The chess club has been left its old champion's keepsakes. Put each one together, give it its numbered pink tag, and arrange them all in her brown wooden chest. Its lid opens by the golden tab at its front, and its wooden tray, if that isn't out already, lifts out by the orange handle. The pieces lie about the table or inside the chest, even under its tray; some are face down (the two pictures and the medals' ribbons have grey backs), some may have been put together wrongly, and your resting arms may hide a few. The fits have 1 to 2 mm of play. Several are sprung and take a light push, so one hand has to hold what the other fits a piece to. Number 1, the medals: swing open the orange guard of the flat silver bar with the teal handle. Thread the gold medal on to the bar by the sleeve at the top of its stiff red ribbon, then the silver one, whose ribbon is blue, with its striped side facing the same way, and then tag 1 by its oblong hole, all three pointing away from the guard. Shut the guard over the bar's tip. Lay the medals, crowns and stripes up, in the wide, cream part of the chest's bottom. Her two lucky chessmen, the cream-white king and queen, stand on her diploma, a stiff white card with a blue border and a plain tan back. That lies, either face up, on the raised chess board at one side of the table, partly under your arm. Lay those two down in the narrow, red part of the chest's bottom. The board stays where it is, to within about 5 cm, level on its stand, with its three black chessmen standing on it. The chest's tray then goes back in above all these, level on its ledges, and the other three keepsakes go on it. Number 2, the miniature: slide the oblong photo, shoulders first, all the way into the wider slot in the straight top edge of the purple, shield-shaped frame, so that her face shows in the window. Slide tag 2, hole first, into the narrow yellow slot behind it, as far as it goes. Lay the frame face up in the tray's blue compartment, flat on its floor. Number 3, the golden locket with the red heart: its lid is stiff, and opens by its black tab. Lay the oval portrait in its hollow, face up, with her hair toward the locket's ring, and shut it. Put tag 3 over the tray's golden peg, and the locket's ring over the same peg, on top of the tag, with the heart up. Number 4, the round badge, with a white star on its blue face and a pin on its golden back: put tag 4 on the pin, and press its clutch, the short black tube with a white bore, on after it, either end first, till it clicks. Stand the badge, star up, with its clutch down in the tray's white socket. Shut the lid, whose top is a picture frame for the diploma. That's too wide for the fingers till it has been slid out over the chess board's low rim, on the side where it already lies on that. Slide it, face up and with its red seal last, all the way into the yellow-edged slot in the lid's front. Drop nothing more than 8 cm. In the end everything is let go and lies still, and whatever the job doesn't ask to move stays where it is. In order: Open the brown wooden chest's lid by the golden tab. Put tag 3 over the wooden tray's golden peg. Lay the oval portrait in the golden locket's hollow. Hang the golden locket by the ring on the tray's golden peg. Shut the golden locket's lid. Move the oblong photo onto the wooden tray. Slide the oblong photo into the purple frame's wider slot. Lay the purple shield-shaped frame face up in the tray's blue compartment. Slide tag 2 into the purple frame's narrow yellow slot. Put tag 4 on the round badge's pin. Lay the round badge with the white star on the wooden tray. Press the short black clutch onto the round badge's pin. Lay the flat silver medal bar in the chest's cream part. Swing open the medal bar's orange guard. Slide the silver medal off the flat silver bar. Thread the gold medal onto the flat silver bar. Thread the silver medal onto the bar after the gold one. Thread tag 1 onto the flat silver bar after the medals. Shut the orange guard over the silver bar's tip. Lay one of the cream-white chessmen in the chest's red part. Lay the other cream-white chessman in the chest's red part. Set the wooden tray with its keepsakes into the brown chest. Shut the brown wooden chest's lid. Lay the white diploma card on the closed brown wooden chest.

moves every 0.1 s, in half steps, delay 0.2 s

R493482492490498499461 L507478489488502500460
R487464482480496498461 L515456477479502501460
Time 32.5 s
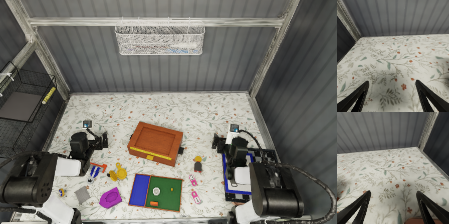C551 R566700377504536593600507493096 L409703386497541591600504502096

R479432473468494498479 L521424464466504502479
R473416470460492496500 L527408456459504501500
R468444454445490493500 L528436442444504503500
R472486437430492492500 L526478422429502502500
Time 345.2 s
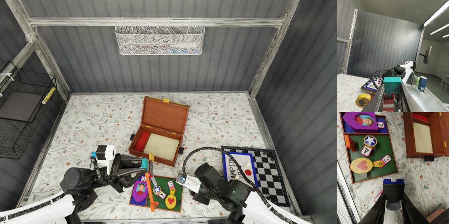C551 R520703319456579542532470590033 L482635311592461507498478402031

R449454500543456518490
R448452498543456518490
R446450495544454520490
R445446493543454521490
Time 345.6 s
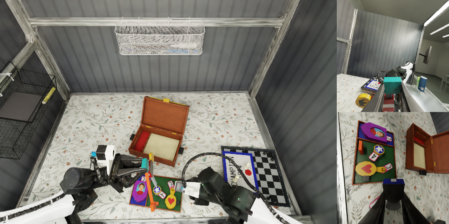C551 R516700318444570544515456589033 L482635311592461507498478402031

R445444493544454523490
R444444491544452523490
R446442490545452525490
R446440490545452525490
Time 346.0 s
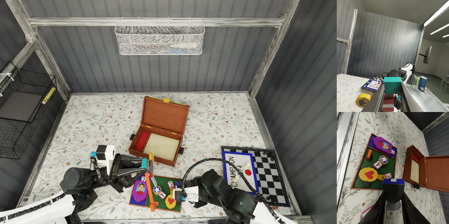C551 R510697316430559541499442582033 L482635311592461507498478402031

R447436492546452526490
R447436489546452526490
R449438488546452526490
R450436486548452525490
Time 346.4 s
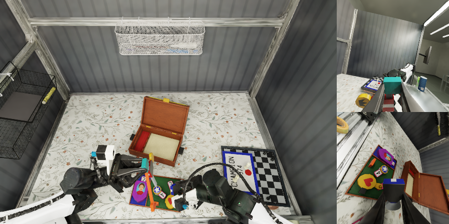C551 R504693314419549532486430570033 L482635311592461507498478402031

R450434486548452525490
R451434485549452527490
R453434484549452527490
R455432483550450529490
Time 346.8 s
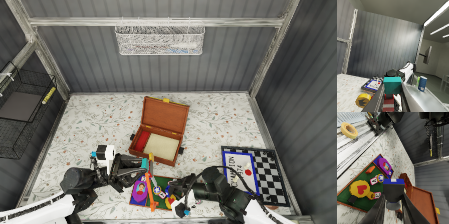C551 R498690312411540520476419554033 L482635311592461507498478402031

R457430482550450529490
R457426482550450529490
R465426488540464528490
R472416496532476527490
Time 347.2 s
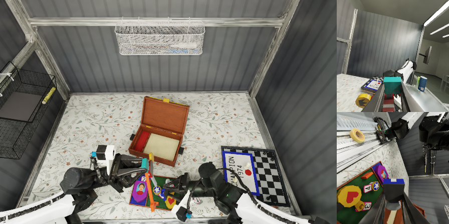C551 R493690309406535504469412536033 L482635311592461507498478402031

R479416503525488522490
R482424508517492518490
R485432509514496515490
R490442506509496511490
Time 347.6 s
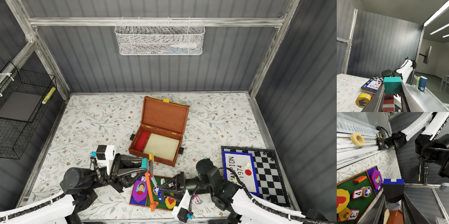C551 R490683309404528499473407525033 L482635311592461507498478402031

R491452505507498508490
R491450505507498508490
R491454505507498508490
R493458504507498508490
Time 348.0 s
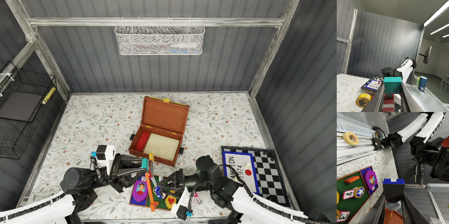C551 R489679310404527498474406523033 L482635311592461507498478402031

R495464503507498508490
R497468502507498508490
R497466502507498508490
R495466503507500508490
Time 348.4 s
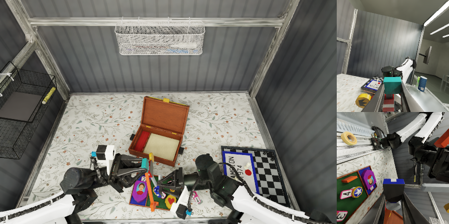C551 R489678310404527498473406523033 L482635311592461507498478402031

R495468503507500508490
R497478502504500507490
R498490501
R500496500
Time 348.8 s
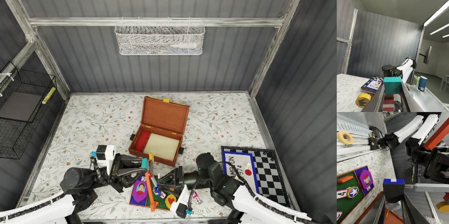C551 R488675310403525498476405520033 L482635311592461507498478402031

R498496501
hold
hold
hold
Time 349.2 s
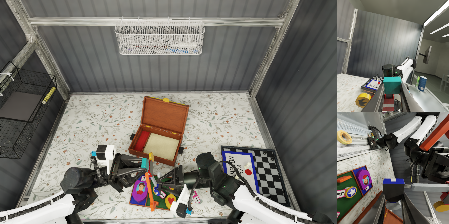C551 R488674310403523498477405519033 L482635311592461507498478402031

hold
R502504499
R502506499
R502506499
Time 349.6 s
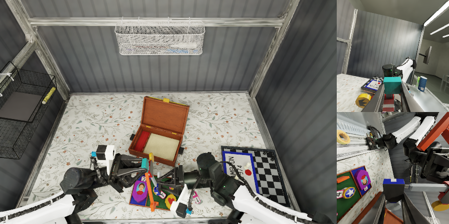C551 R488673310403523499478405520033 L482635311592461507498478402031

R502506499
R502506499
R502506499
R502506499
R502506499
R502506499
R502506499
R502504499
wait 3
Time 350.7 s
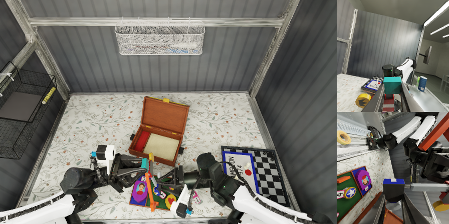C551 R488674310403523498477405520033 L482635311592461507498478402031

R499496503497496499490
R501494506495494499490
R500488507497494499490
R496480505500494500490
R492474502504494502490
R492476502504496502490
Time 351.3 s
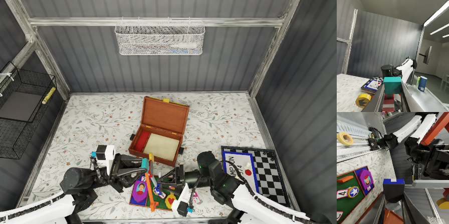C551 R489675311403524496476406523033 L482635311592461507498478402031

R493484504
R495486503
R493484504
R493484504
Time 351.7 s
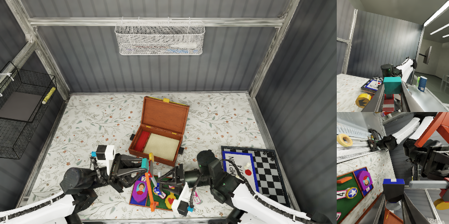C551 R489674311403523495476406523033 L482635311592461507498478402031

R495486503
R498492501
hold
hold
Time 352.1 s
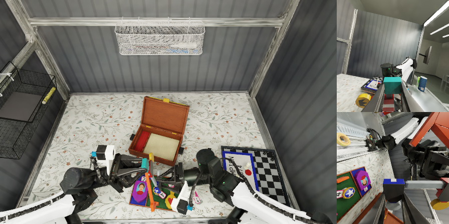C551 R488672311403523495477405522033 L482635311592461507498478402031

hold
hold
R498496501
R498496501
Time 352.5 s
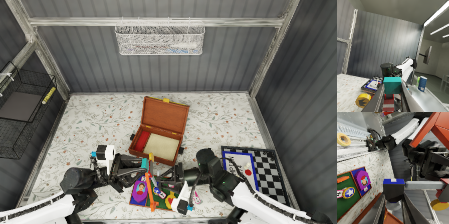C551 R488672311403523495476405521033 L482635311592461507498478402031

R498494501
R500494500
R498492501
R498490501
R497486502 L500502500
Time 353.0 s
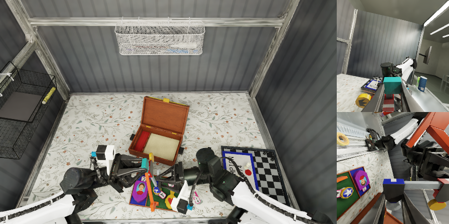C551 R488670312403523495477405521033 L482635311592461507498478402031

R496484505
R496484505 L502504499
R496484505 L503508501498500504490
R496488505502502499490 L504512500496502505490
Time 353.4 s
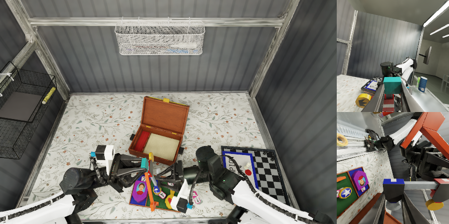C551 R487668312403523495477405521033 L482635311591460507498479402031

R495484508 L504514500495502508490
R495484508504502502490 L506516499495502508490
R495482508 L506514499495502508490
R495480508 L505514497497502506490
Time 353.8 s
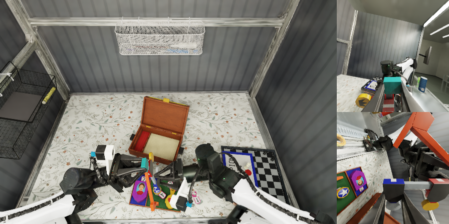C551 R487666312403523495476405521033 L482635311591460507499479402031

R495478508 L505514497497502506490
R495476508 L505514497497502506490
R495478508 L505514497497504506490
R495476508 L505514497497504506490
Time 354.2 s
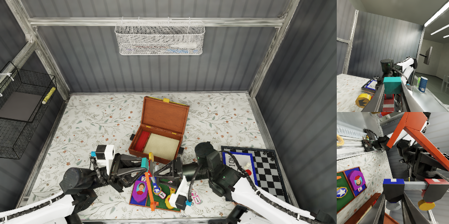C551 R487665313403523494476405521033 L482635311591460508499478402031

R493472509 L503514498
R493470509505504504490 L503512498
R493470509505504504490 L503510498
R494470510505504504490 L502508499
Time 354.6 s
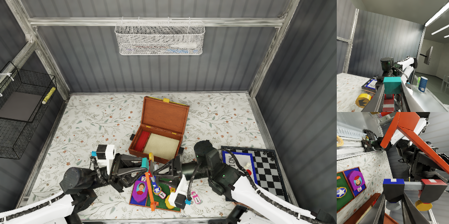C551 R486663313403524494475406522033 L482635311592462508499477403031

R495468512505504504490 L502508499
R494470510505504504490 L500506500
R496476509502504503490 L500502500502500499490
R497482506 L498498501501498497490
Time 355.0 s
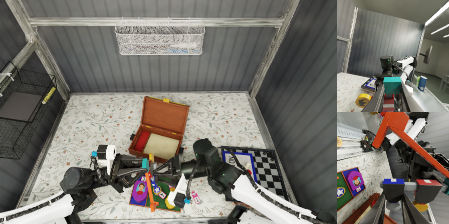C551 R485662313403525494474406522033 L482635311592462508499478403031

R498482508
R500482507 L496496498
R498482508
R499482505
R499482505
R498482508
R500482507
R499482505
R499484505
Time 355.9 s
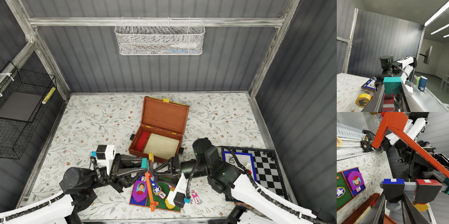C551 R485661313403525494474406522033 L482635311592461508499478403031

R499492505
R499498503 L497498502
L497496502
L498496501
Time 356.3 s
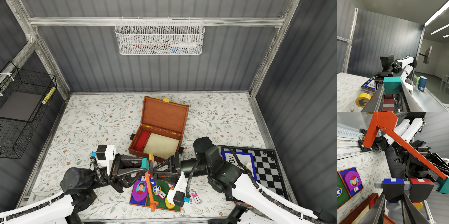C551 R485659314403523495476405522033 L482635311592461508499477403031

L498496501
hold
R501504502
R500504500
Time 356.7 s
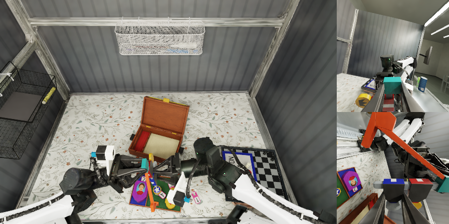C551 R485659314403523495477405521033 L482635311592461508499477403031

R500506500
R500504500
R501504502
R501504502
R500504500
R500504500
R500504500
R500504500
R500504500499498498514
R500504500499498498507
R500504500499498498506
R501504497
R501504497
R501504497
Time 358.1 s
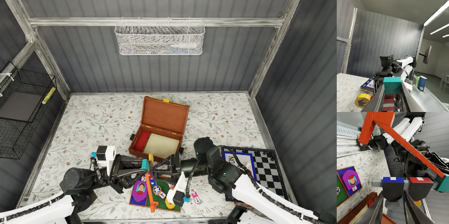C551 R485659314403523496477405521040 L482635310592461507498478403031

R501504497 L499498503
R511500496 L499498503
R525496495
R544494495
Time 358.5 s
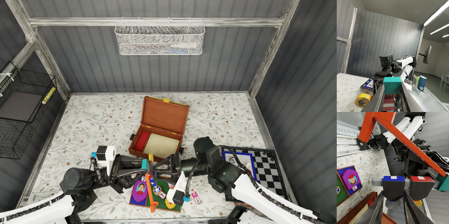C551 R485659315403523496477405521040 L482635310592461507498478403031

R555490491 L499496503
R549498485489508497500 L495506508491496501490
R537508480475518494500 L493514511480494502490
R528522481465528493500 L488528519465492504490
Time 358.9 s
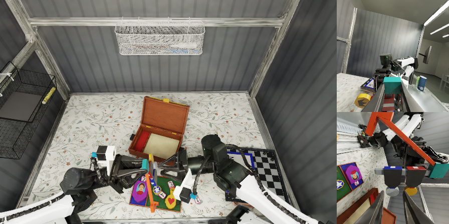C551 R493657317403522501478405521040 L482636310592461507498477403031

R526540489456536489500 L486538524456490508490
R526558496448542487500 L487544529450488509490
R524562502447546485500 L489550532445488509490
R526562505447548485500 L491556531442488511490
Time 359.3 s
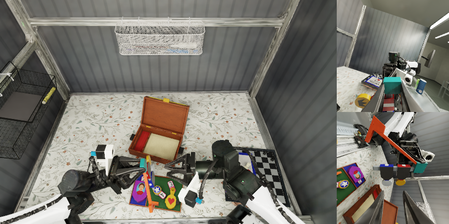C551 R497655314403523511482407533040 L480639313592465518503462408031

R527562507447550485500 L491560531440488512490
R529564510448552487500 L491560531440488512490
R532566511448554487500 L488560530442488511490
R533566513450554486500 L488560530442488511490
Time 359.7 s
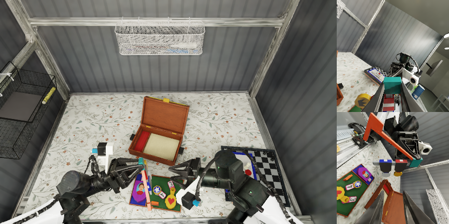C551 R500658313407528524488416552040 L477645317592475531510439421031

R534568515450556486500 L487560529442488511490
R536564514452556486500 L486556527442488511490
R539558514456558489500 L486546527442488509490
R541552515457558490500 L484538528446486507490
